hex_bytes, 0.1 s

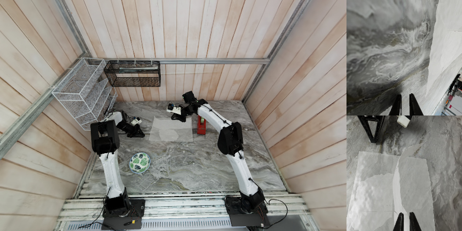R -2 688 539, -72 68 10, 5 -9 99, 9. L -214 783 457, 69 72 -6, 72 -69 1, 9. Camera 800, 0 78 63, 100 0 0

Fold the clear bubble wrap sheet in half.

7BD8218317F47FE7FEE777F97E581980B7F17F0E68
